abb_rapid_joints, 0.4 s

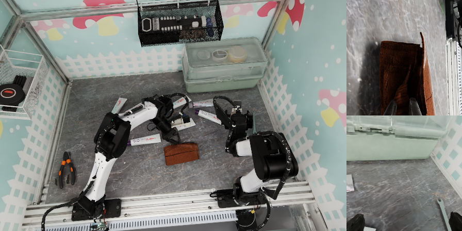R joints 0 89 19 49 21 -4, 371 -358 93, 88 -33 -34, -27 -94 21, 94. L joints -39 135 103 -65 51 41, 256 -63 50, -53 -55 -64, -76 -4 65, 9. Camera -132 -25 946, 52 -2 -86, -8 -100 -2
T_ROB_R: MoveAbsJ [0.5,89.4,18.7,49.5,20.6,-4.3], vmax, fine, tool0;
T_ROB_R: g_MoveTo 93.8;
T_ROB_L: MoveAbsJ [-39.1,135.3,103.4,-64.9,51.4,40.6], vmax, fine, tool0;
T_ROB_L: g_MoveTo 9.0;

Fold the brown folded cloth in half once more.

T_ROB_L: MoveAbsJ [-38.3,138.9,106.3,-69.6,55.2,43.9], vmax, fine, tool0;
T_ROB_L: g_MoveTo 4.6;
